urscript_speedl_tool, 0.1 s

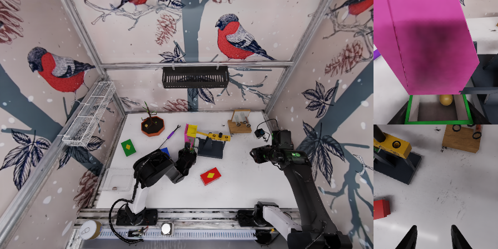R 331 684 374, -13 82 55, 97 -1 25, 40. L -5 864 493, 16 38 91, 99 0 -17, 61. Camera 899, -2 77 64, 100 2 0

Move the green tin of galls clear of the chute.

speedl(in_tool([0.000, 0.000, 0.000, 0.00, 0.00, 0.00]), a=5) # right
rq_move(142) # right
speedl(in_tool([-0.024, -0.017, -0.075, 0.08, 0.03, -0.05]), a=5) # left
rq_move(112) # left
